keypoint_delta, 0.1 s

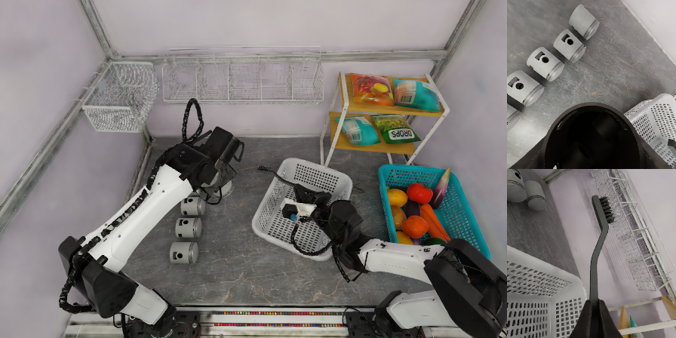R 125 651 452, -51 6 86, 35 -90 27, 8. L -117 589 442, -5 84 54, 76 -32 57, 65. Camera 852, -1 78 63, 100 2 0

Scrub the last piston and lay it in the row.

R485497485528508512529528511 L477516485491528463528513460
